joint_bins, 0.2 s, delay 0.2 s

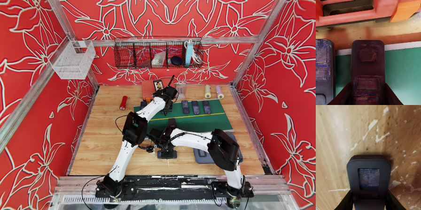R joints 62 118 85 -58 1 -28, 182 27 19, -1 -1 -100, 100 -2 -1, 47. L joints -33 141 125 -52 -14 -28, 495 33 51, 43 1 -90, -2 -100 -3, 47. Camera -99 63 864, 61 2 -79, 0 -100 -2

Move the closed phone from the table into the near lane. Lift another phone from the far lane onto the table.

128 128 128 128 128 128 10 131 100 87 141 129 130 6
